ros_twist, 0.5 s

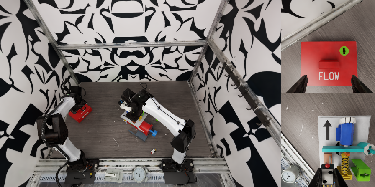R 227 -30 233, 12 20 -97, 83 -55 -1, 19. L 385 420 108, 27 41 -87, 84 -54 0, 71. Camera -133 -87 921, 62 1 -78, 0 -100 -2

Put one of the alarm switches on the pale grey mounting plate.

right_twist: {linear: {x: 0.000, y: 0.001, z: -0.009}, angular: {x: 0.00, y: 0.00, z: 0.00}}
right_gripper: {position: 0.000}
left_twist: {linear: {x: 0.000, y: 0.000, z: 0.000}, angular: {x: 0.00, y: 0.00, z: 0.00}}
left_gripper: {position: 0.072}
